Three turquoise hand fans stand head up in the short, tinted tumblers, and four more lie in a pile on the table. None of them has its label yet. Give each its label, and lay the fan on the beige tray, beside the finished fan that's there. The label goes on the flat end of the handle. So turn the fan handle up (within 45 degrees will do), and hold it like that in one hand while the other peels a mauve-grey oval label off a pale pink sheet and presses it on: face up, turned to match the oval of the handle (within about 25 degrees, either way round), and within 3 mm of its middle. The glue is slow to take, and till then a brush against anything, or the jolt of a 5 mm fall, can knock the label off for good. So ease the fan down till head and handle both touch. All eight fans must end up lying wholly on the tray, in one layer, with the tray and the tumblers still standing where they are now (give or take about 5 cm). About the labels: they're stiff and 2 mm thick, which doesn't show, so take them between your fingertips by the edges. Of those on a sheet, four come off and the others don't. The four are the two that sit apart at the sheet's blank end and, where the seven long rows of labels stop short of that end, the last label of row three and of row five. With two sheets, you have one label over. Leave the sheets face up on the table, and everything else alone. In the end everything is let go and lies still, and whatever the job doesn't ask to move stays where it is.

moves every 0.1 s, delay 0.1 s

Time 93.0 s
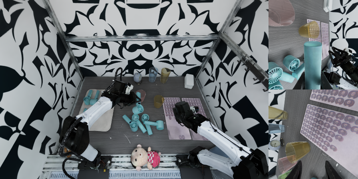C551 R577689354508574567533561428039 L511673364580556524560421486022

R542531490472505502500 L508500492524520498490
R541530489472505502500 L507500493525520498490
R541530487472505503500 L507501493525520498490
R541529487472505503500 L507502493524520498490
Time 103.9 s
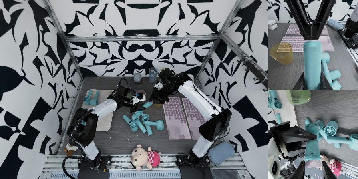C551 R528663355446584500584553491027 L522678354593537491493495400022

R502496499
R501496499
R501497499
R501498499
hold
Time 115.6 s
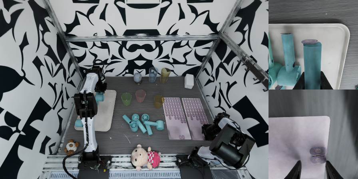C551 R624718319501600503496503400041 L436701403504599513600497494022

R498503492
R498503491
R498504491
R499503493
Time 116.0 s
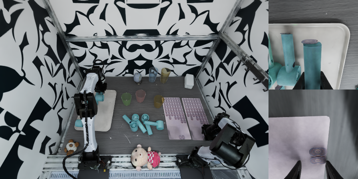C551 R624719318500600502496502400041 L436701403504599513600497494022

R500501495
R501499498
hold
hold
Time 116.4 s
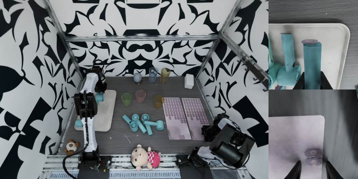C551 R624720317501600500496500400041 L436701403504599513600497494022

hold
hold
hold
hold
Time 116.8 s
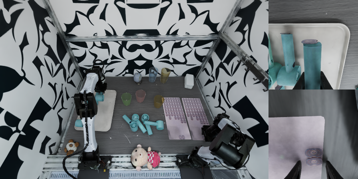C551 R624719317501600501497501400041 L436701403504599513600497494022

hold
R498494497499500501500 L511493499505505496490
R496489495498500502500 L523487498510511493490
R495483496498499502500 L532478492514516490490
R496480500499498501500 L539467493519519488490
R497484503 L534468500518516490490
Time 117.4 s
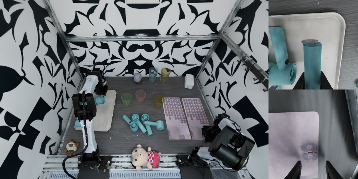C551 R623717316500600499497499400041 L440701397510599514599492486022

R492484504501495502500 L534471500518516490490
R487482506501493503500 L534477498517516489490
R478478511503489504500 L538481489516517488490
R472475515504486506500 L541476488517519488490
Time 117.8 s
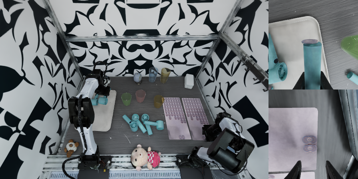C551 R621712316500600499500499400041 L449695392521595524595486471022

R465475516505484507500 L544471490519519487490
R462476517505482508500 L544470491520520487490
R460476517505481509500 L544473490520520486490
R460475517505482509500 L544476490520520486490
